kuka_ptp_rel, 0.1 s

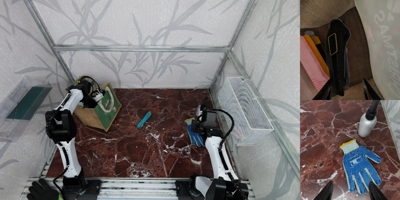R joints -8 64 47 -33 0 -1, 310 -347 165, 63 -8 -77, -13 -99 0, 58. L joints 4 124 108 -67 17 37, 449 287 109, 13 -29 -95, -57 -81 17, 46. Camera -120 -62 929, 63 0 -78, 1 -100 0

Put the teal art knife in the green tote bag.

R: GRIP(57.7)
L: PTP_REL {A1 0.46, A2 -0.02, A3 3.65, A4 -2.41, A5 1.11, A6 0.64}
L: GRIP(45.6)
